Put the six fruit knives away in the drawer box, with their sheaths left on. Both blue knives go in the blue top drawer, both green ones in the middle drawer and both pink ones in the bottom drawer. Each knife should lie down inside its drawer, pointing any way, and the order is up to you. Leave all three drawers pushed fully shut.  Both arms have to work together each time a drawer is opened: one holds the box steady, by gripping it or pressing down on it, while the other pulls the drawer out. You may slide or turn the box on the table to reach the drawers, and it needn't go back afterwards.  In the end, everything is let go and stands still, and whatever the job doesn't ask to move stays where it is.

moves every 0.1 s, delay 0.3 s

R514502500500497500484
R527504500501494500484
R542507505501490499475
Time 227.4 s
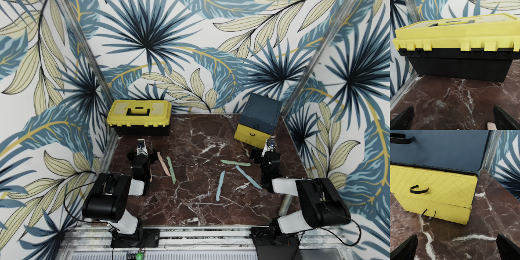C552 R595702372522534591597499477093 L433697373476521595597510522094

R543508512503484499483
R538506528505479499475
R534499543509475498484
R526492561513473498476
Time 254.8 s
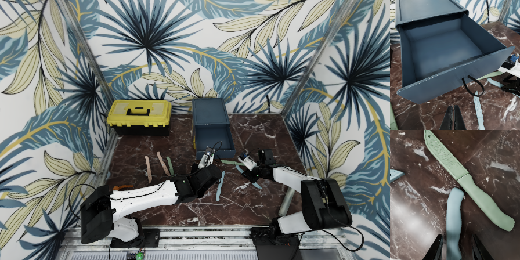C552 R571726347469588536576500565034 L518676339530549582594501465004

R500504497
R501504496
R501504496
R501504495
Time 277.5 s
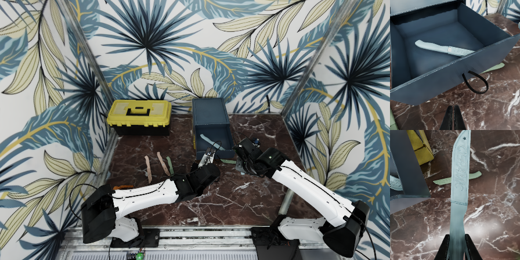C552 R558675338501589546596512475017 L517679341530552580593504463004

R457480531497441495490 L503490500501499497500
R451486530497438494490 L502493500
R447493526499438494490 L500498499
R447499522499439494490
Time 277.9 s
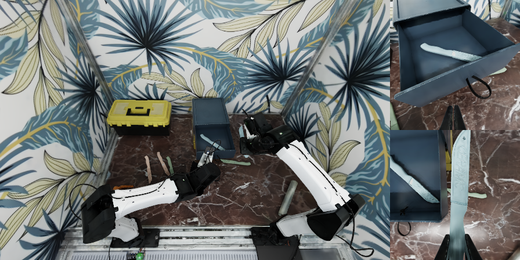C552 R553664352487591539598508516017 L517676341529550581594502465004

R453503514500446496490
R456504508501451497490
R470501498501466499490
R481497494501479501490
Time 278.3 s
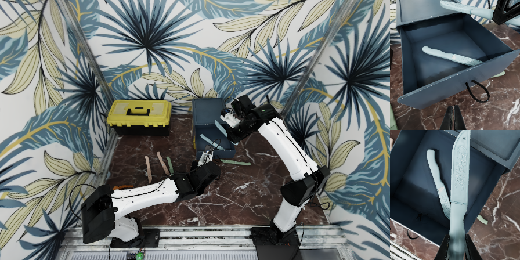C552 R539665364477594526576501565017 L517676342529550582594501466004

R489494492500488503490
R491492495501493504490
R490492497501495505490
R490494498501496505490
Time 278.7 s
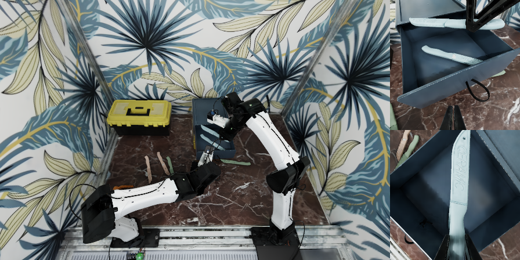C552 R534667364475595519557499582017 L517676341529550582594502466004

R491494499501497504490
R493494500501498503490
R495496501
R498500501
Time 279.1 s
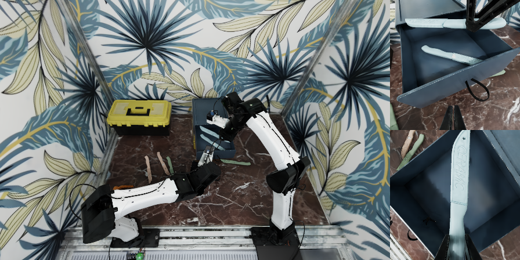C552 R533667363473595517554500584017 L517676341529550582594502465004

R500504500
R500504501
R501503501
R501503500
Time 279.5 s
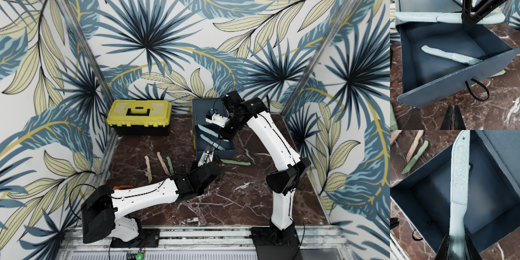C552 R532665363470594519553500585017 L517676341529550582594502465004

hold
hold
hold
R500502505500499500490 L500500502
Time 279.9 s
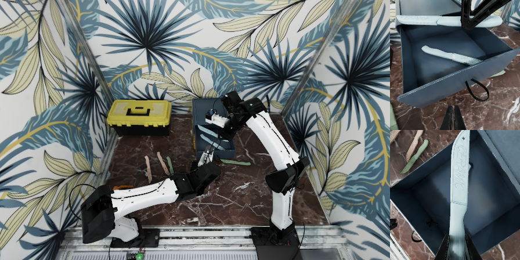C552 R531665363470594518553500585017 L517676341529550582594502465004

R500504510501497500490 L500500503
R500508511 L500500505
R501510509 L500500506
R500518506 L501500505
R501527504 L501501504
R502527504503500503490 L500502504
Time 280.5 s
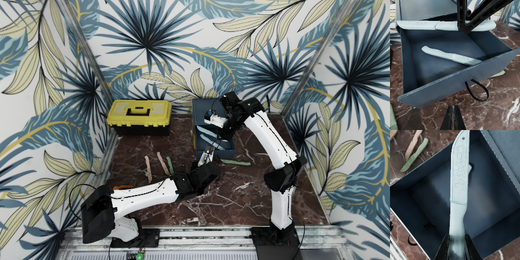C552 R531668365471594517550500586017 L517676341529550582594501465004

R500519507506500505490 L500503504
R498507510509500506490 L500503503
R498502511509501506490 L500503503
R500499509507501504490 L501502502
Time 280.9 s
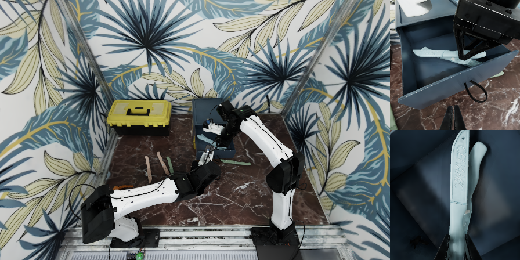C552 R531683363474596509550505587017 L517675342530550582594501465004

R501498507505501503490 L501502502
R503496505504501502490 L501502501
R504496504503501501490 L501503501
R504496502502501501514 L501503500
